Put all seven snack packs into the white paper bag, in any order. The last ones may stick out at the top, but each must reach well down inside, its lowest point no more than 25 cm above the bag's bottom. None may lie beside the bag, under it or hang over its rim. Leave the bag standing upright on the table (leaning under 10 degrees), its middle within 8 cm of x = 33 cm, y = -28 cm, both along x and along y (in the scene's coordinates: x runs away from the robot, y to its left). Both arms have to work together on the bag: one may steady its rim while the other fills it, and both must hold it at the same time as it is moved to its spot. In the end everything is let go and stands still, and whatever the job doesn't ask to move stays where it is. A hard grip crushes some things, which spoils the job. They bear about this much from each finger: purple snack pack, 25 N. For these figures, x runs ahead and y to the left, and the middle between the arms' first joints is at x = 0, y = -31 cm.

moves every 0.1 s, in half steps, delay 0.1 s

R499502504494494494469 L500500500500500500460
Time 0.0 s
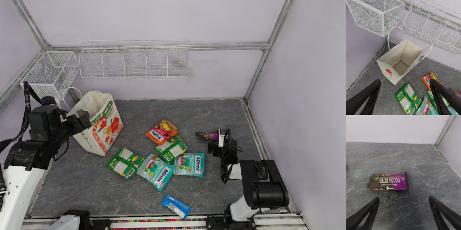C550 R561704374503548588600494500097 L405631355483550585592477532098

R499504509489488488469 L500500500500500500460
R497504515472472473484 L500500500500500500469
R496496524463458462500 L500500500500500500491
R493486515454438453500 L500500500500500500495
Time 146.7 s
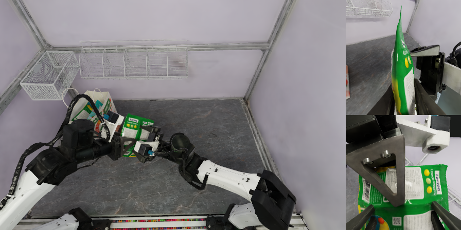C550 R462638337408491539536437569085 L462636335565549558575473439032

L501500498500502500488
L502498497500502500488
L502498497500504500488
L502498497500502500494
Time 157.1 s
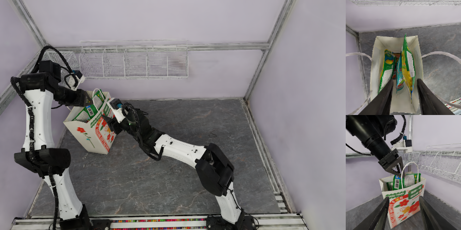C550 R429638370419501559559500581059 L402639387520583553598489481046

R470508524 L478370497552496512500
R488506511 L478426507532496506500
R497500505 L481466519519498503500
R501498503 L489494521509500501500
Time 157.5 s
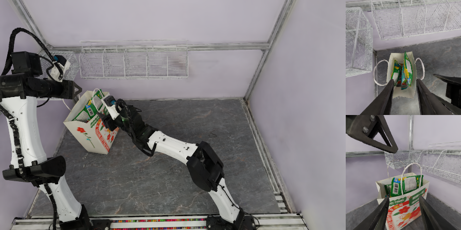C550 R424640374419502559559500581059 L400618383514567572598499481044

L491504521
R501496503 L492500516
R502496504 L493498515
R501496503 L491500513
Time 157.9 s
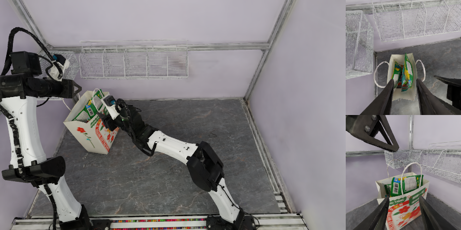C550 R424640374419503559559500581059 L400618384515567573598499481044

L491500513
L492502512
L495504508
L498504506
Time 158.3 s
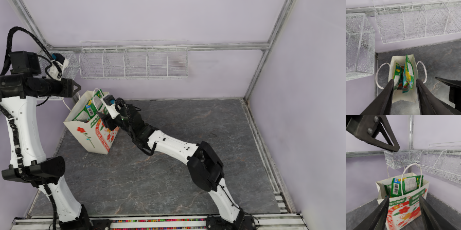C550 R424639374419503559559500581059 L399618385514565574598500481044

L498502503
L499504502
hold
L499504502
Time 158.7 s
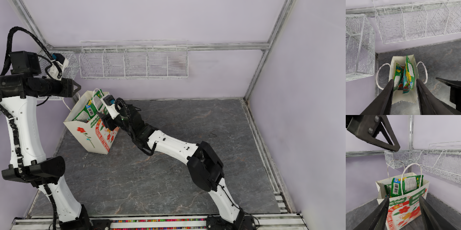C550 R424639374419503559559500581059 L399618386514565575598500481044

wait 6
R498500499 L487504501500498500500
R497500501 L475506503503496499500
R481500507 L442512501507492500500
R470500514 L418504497514490500500
R454502523 L413492501523490501500
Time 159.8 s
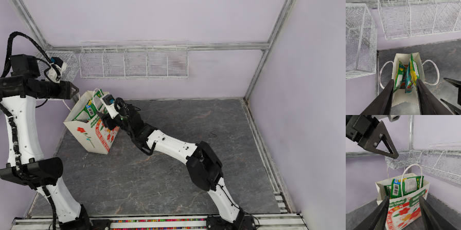C550 R422639375419502559559500581059 L392624386512568572599498485044

R447510527 L421482511531492504500
R448514526 L458496528527498503500
R454520523494500494500 L484510540522502503500
R468522513494500494500 L502512544519504503500
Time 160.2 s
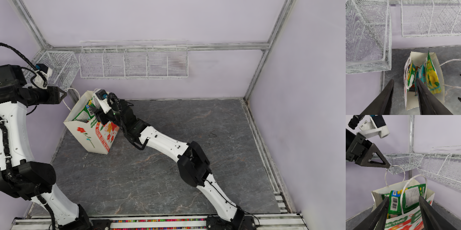C550 R415637380419499559559500581059 L379628386507564577600498493044

R480520506494500494500 L507510540517504504500
R488518500495500492500 L512492529517502504500
R493512496496500495500 L515480521515502503500
R496510495 L514476511511502502500
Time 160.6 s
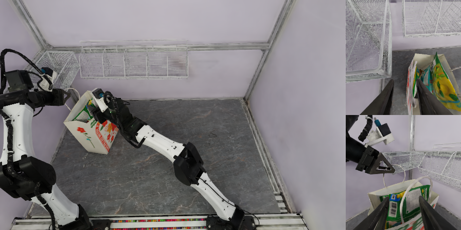C550 R411638383419501559559500581058 L377636393507561579600499492044

R496510495 L512476503509500501500
R496508495 L512478500507500500500
R496508495 L513480499507500500500
R496506495498500499460 L514482497506500499460
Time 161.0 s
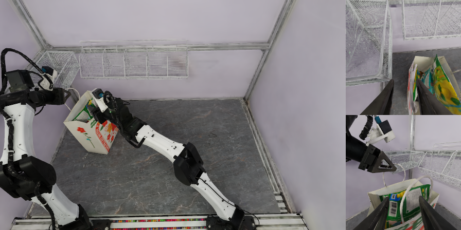C550 R411639383419502559559500581058 L377635394507559580600500491044

R498504496498500499460 L514484497503500499460
R500504500498500499461 L512480496504500501477
R502502501500502500481 L502482494
R502502504500502500495 L496482495
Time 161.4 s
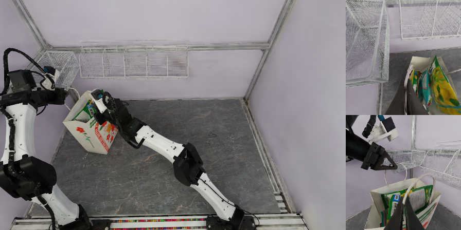C550 R410640382419503558558500581005 L380635395509559580600499490005

R502500504 L496482495
R502500504 L498484496
R502500504 L498482496
R502500504 L499484497
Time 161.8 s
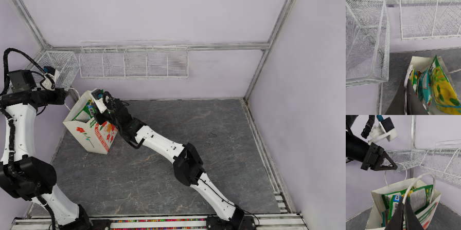C550 R410640382419503558558502581004 L379635394508559580600499491005

R502500504 L499484497
R502500504 L499484497
R502500504 L500484500
R502500504 L500486500
R504500505 L502486501
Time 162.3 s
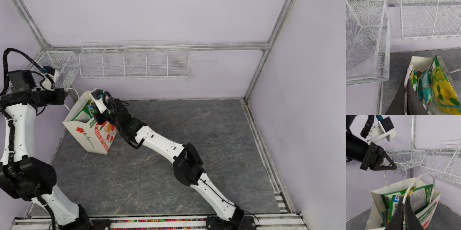C550 R410640381419503558558502581004 L379635394507559580600499491005

R502500504 L502486501
L501488503
L501488503
L501490503
L502490504
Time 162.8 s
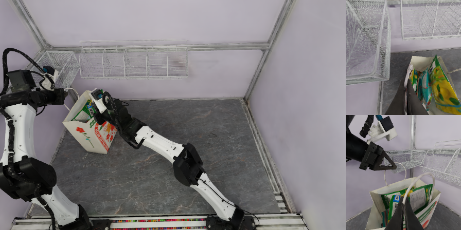C550 R410639381419503558558501581004 L379635394507559580600500492005

L501490503
L501490503
L501490503
L502492504
L502492504
L502492504
L501494503
L501494503
L501494503
L501494503
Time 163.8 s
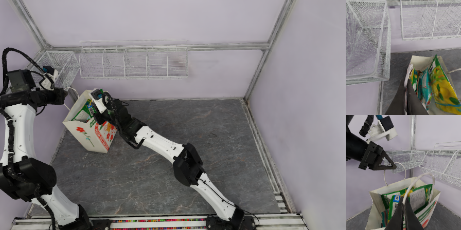C550 R410639382419502559559500581004 L379634394507559581600500492005

R499504497 L501496503
R499504497 L499496502
R499504497 L501496503
R498504499 L499496502
R498504499 L501496503
R499504497 L499496502
R499504497 L499496502
R499504497 L499496502
R499504497 L501496503
R498504499 L501496503
R499500497 L502492501
R499496497 L502488501
R502484497 L502478501
R503474495 L503472499
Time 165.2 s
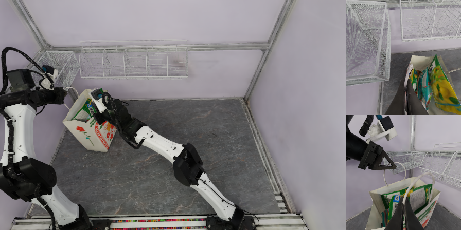C550 R410638382419501559559499581004 L379633394507558581600500491005

R512466493 L511468498
R518470490494498494497 L516476498
R534482484491498492497 L532494495491500496497
R551488476489498491497 L549504491489502495497
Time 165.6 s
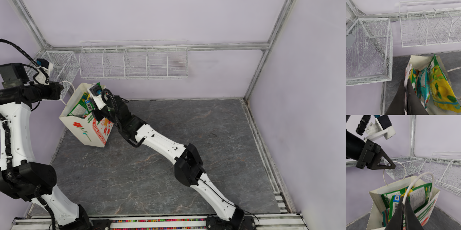C550 R411631381419497559559499581004 L380624392506554584600503492005

R577500466489498491497 L573516483490502493497
R588500460493498493497 L587514473493500496497
R597498451496496495497 L594506458
R598492444 L594498454501494503497
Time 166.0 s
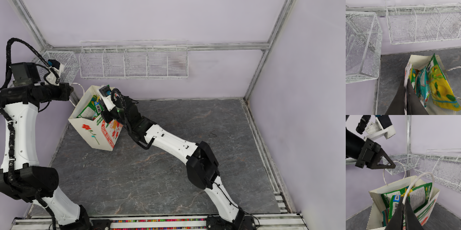C550 R424631377421502561561500579004 L393625389510559580599499488004

R604494446 L599496454502494504497
R606500450 L603502459
R607506453 L603510462
R607510453499498497497 L602514464
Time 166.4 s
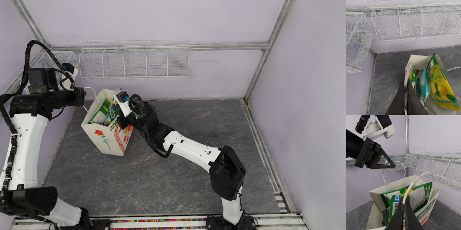C550 R439629369421501561561501579004 L408623381509558581599500489004

R605512452 L602516464500496500497
R606512450 L602516464
R603514452 L599516464
R602514454 L597516465501494503497
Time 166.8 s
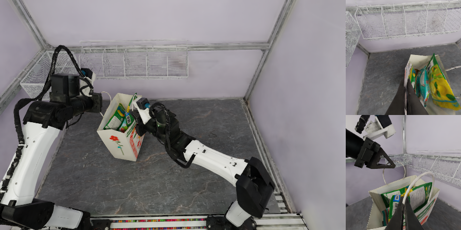C550 R459629361421501562562500579004 L429623373511558581599500487004

R597516453498496496497 L592518465498494503497
R593520453495494497497 L588522464498492503497
R583524456493494496497 L578526467497492505497
R575528458493494496497 L570530469496490507497
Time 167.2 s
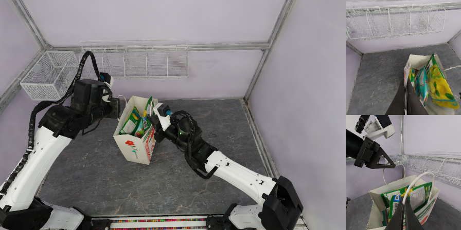C550 R477629354422499563563499578004 L447622366513556582599499484004

R561534465491494496497 L556538479495490508497
R552542472491496496497 L548544486493490510497
R535550482489496495497 L533554497494490513497
R525556488487496494497 L521564504493488515497
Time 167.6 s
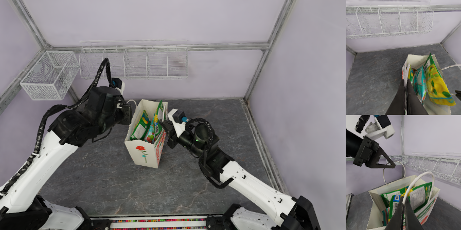C550 R487629348421497562562498579004 L458622360516555582598496483004

R512562493487496494497 L508570510495488516497
R507562497490498493497 L503570514496488517497
R502554497492498495497 L498562513499488516497
R499540497496496495497 L495548511502490516497
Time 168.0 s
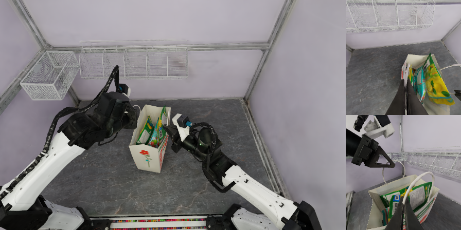C550 R490636348421500562562501579004 L460628359515558580599496484004

R498528496 L492536512503490514497
R496522495 L491530511506490513497
R496518495 L491526511506490513497
R496516495 L491524511503490514497
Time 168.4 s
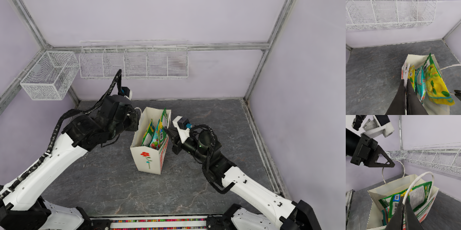C550 R491639348422501562562501578004 L461631359515558580599496484004

R495516497 L492524512503490514497
R497516498 L491524513503490514497
R497516498499498497540 L491524513503490514540
R497516498499498497540 L492524512501492513540
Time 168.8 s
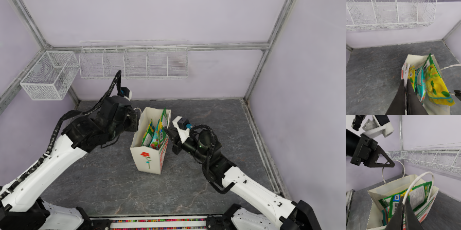C550 R491639348421501562562500579010 L461630360515556581599496485010

R496508495497496501540 L487532506495494516540
R499482494497498508524 L483558494482496520525
R501470496500498512516 L484568487477500521518
R502472497500500512505 L487564487477500521506
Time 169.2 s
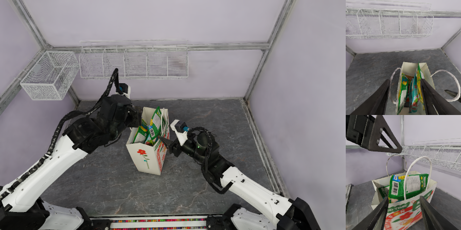C550 R490645348421506561561497579063 L461626362513548587599495488063

R502472497501500510500 L490554486479502517500
R502472497501500510500 L489546488480502516500
R501474498502500508500 L490538489484502513500
R500478500504500505500 L493528488487502508500
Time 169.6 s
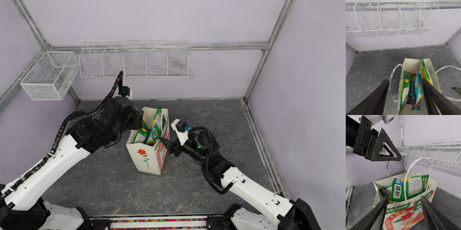C550 R490644347421505561561500579065 L461631362510553584599500488066

R499482502 L497516491492502505500
R499486502 L499508494
R500492500 L499504497
hold
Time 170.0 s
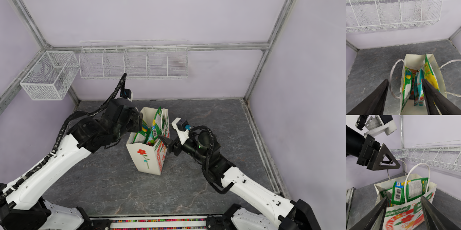C550 R490641347421502561561501579065 L460633360509557582599503488066

hold
hold
hold
R510498492 L501488491
R519496486 L499480483
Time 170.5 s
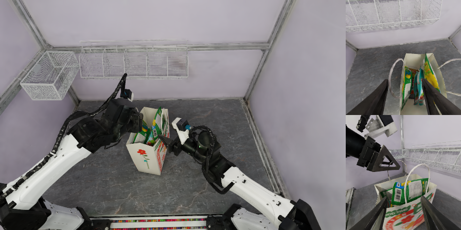C550 R490641347420502561561501580065 L460634360509557581599502487066

R546488466 L493454460
R569494452495502497500 L490424439
R582506444490502493500 L484398423505496496500
R579528441486500489500 L473394413504494498500
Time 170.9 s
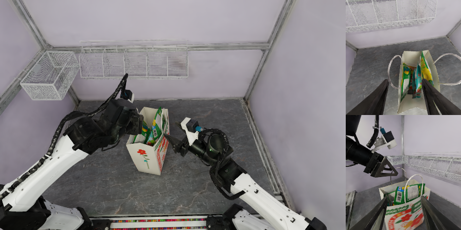C550 R498630341421493561561498579065 L462629355511558580599502484066

R553554463479498484500 L467420426502490501500
R530572479475496484500 L466448442498490506500
R506578494473496483500 L472486470496488509500
R497578505474498485500 L477504488496490509500
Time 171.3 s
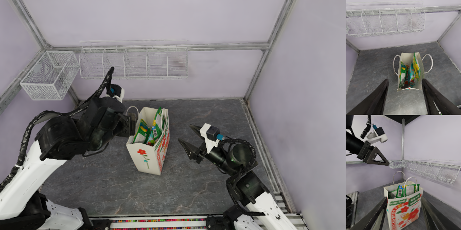C550 R509625333421490561562496579065 L460613343514555582599499483066

R495568508479498489500 L482506495497490508500
R495558508482500491500 L487498498502492504500
R496554509485500490500 L490496501503494502500
R498554511485500490500 L492492502504494501500
